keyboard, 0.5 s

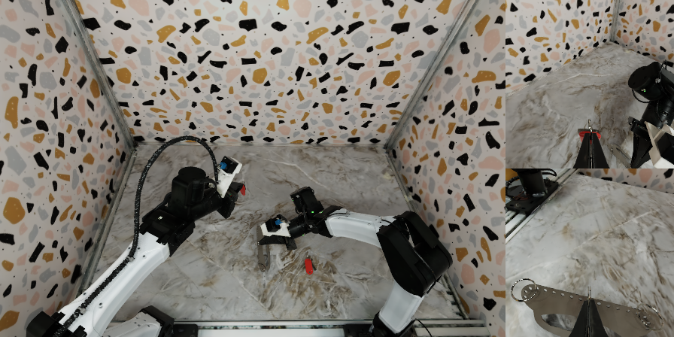R 53 791 363, -85 49 -19, -26 -9 96, 2. L -23 594 431, 64 37 67, 73 -1 -69, 2. Camera 875, 2 77 64, 100 -2 0

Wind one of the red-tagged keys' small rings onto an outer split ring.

R> d8 r37 w24 k4 e16 j13 x2 L> x2
